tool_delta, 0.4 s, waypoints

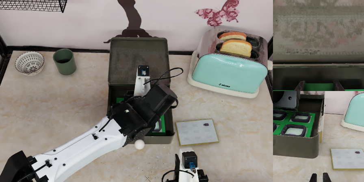R 127 677 212, -10 32 94, 99 -1 11, 10. L 23 664 410, -3 58 81, 100 3 1, 32. Camera 867, 1 84 54, 100 -2 0

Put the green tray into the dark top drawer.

R500500500500500500499 L497499501498501498484
